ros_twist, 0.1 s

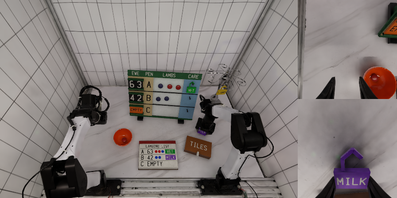R 308 -282 26, -2 0 -100, -45 -89 1, 51. L 316 327 175, 50 -1 -87, -1 -100 0, 39. Camera -142 57 885, 65 0 -76, 0 -100 -1

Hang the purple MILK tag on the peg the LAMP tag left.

right_twist: {linear: {x: 0.051, y: 0.098, z: 0.154}, angular: {x: -0.19, y: -0.98, z: 0.27}}
right_gripper: {position: 0.041}
left_twist: {linear: {x: 0.000, y: 0.000, z: 0.000}, angular: {x: 0.00, y: 0.00, z: 0.00}}
left_gripper: {position: 0.038}
